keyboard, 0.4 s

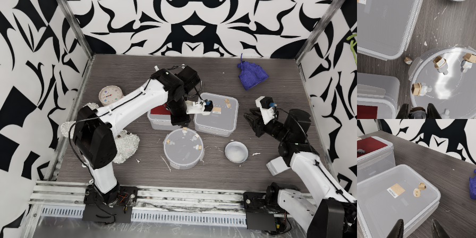R 266 686 391, -54 36 76, 81 -2 59, 28. L 17 692 357, 24 97 -4, 8 -7 -99, 20. Camera 843, -1 88 47, 100 1 0

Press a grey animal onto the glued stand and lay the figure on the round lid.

R> w1 x1 L> a18 f18 s18 i11 e37 j16 x20
